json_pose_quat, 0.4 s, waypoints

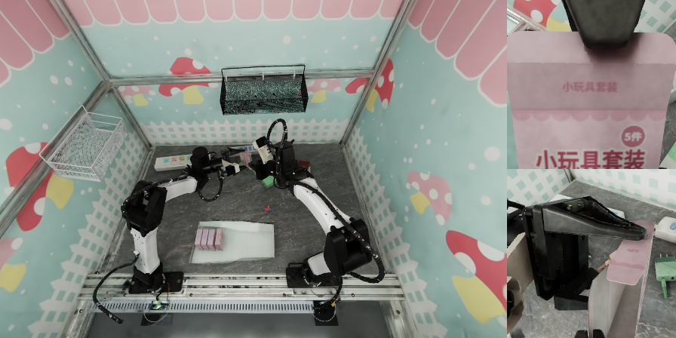R 369 -86 260, 55 71 -44, 66 -69 -29, 3. L 434 -49 220, 28 -96 -3, -51 -12 -85, 65. Camera -152 -93 922, 60 0 -80, -3 -100 -2
{"right": {"position": [0.369, -0.086, 0.260], "rotation": [0.310, -0.813, -0.243, -0.429], "gripper": 0.003}, "left": {"position": [0.434, -0.049, 0.220], "rotation": [0.095, 0.290, -0.655, 0.691], "gripper": 0.065}}

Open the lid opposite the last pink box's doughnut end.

{"right": {"position": [0.374, -0.071, 0.256], "rotation": [0.442, -0.744, -0.324, -0.383], "gripper": 0.001}, "left": {"position": [0.434, -0.048, 0.219], "rotation": [0.096, 0.284, -0.654, 0.694], "gripper": 0.060}}
